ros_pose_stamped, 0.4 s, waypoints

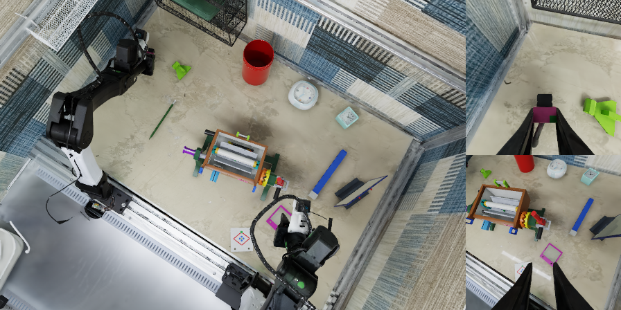R 245 -266 231, 51 34 -79, 43 -89 -11, 33. L 494 439 57, 68 19 -71, 27 -96 1, 29. Camera 163 -126 1189, 16 9 -98, 53 -85 0
right_pose: {position: {x: 0.2452, y: -0.2656, z: 0.2311}, orientation: {x: -0.926, y: -0.195, z: -0.300, w: 0.122}}
right_gripper: {position: 0.0325}
left_pose: {position: {x: 0.4942, y: 0.4391, z: 0.0571}, orientation: {x: -0.914, y: -0.129, z: -0.380, w: 0.049}}
left_gripper: {position: 0.0293}

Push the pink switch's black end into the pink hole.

right_pose: {position: {x: 0.2150, y: -0.2996, z: 0.2188}, orientation: {x: -0.928, y: -0.122, z: -0.344, w: 0.078}}
right_gripper: {position: 0.0319}
left_pose: {position: {x: 0.4730, y: 0.3024, z: 0.1745}, orientation: {x: -0.911, y: -0.188, z: -0.366, w: 0.014}}
left_gripper: {position: 0.0000}
